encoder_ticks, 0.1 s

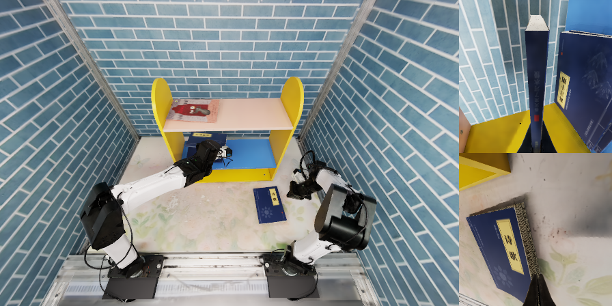R joints -24 96 60 -54 -22 -15, 278 -363 67, 13 35 -93, -13 -92 -37, 0. L joints -44 104 81 -7 -47 70, 438 45 260, 94 10 -33, -34 1 -94, 5. Camera -57 -58 801, 64 -1 -77, -1 -100 1
1771,3146,2727,1430,1800,1872,0,1545,3227,2968,1967,1512,2843,5

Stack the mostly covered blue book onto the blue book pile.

1766,3162,2733,1376,1812,1867,0,1546,3235,2974,1945,1475,2827,0
